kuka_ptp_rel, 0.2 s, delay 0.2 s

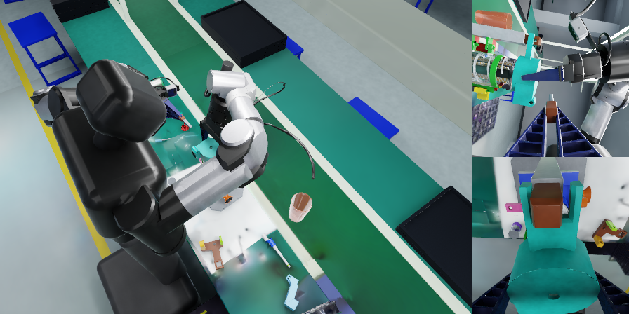R joints -114 -30 86 -78 -125 87 -24, 288 16 316, -25 -2 -97, 8 -100 0, 82. L joints 28 49 20 -124 139 62 77, 253 172 370, 41 -91 -7, 19 1 98, 12. Camera 26 -536 1228, 29 45 -84, 83 -55 0

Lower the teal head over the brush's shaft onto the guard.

R: PTP_REL {A1 0.13, A2 0.33, A3 0.13, A4 -0.01, A5 0.12, A6 -0.33, A7 0.12}
R: GRIP(66.1)
L: GRIP(0.0)
